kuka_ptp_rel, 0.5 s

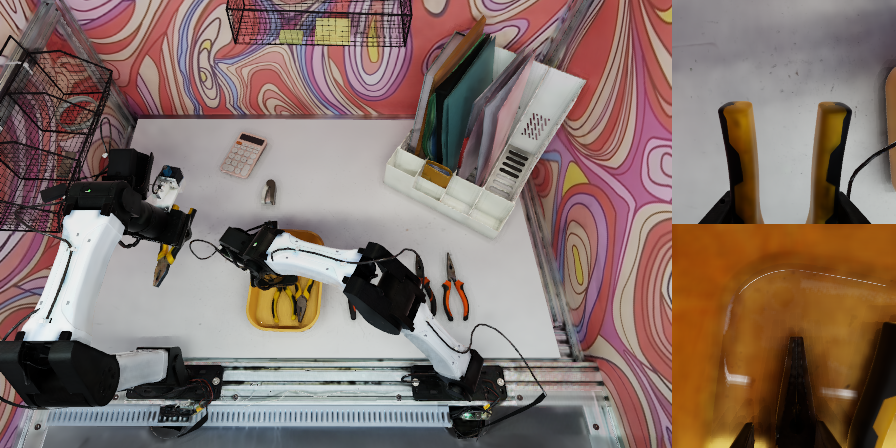R joints 63 131 105 -59 9 56, 234 96 19, 20 1 -98, 11 -99 1, 33. L joints 0 76 74 -73 4 13, 270 292 188, 28 -7 -96, -22 -98 1, 51. Camera -110 -45 933, 47 0 -88, 0 -100 0

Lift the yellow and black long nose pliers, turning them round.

R: PTP_REL {A1 0.01, A2 -0.04, A3 -0.02, A4 -0.07, A5 0.01, A6 0.03}
R: GRIP(32.2)
L: GRIP(11.0)
